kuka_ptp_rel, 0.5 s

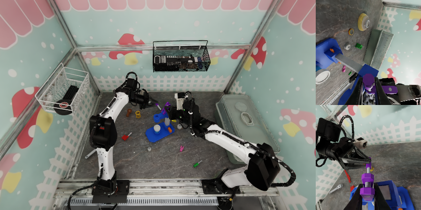R joints 37 83 60 3 -3 31, 363 -14 262, 72 62 -33, 43 -76 -49, 17. L joints -14 118 108 -52 59 -45, 430 59 223, 6 -89 -45, 25 -42 87, 15. Camera -115 47 883, 63 -1 -78, -1 -100 0

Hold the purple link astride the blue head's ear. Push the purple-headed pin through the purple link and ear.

R: GRIP(2.1)
L: PTP_REL {A1 -0.59, A2 -0.75, A3 -1.02, A4 0.15, A5 -0.41, A6 -0.60}
L: GRIP(0.0)
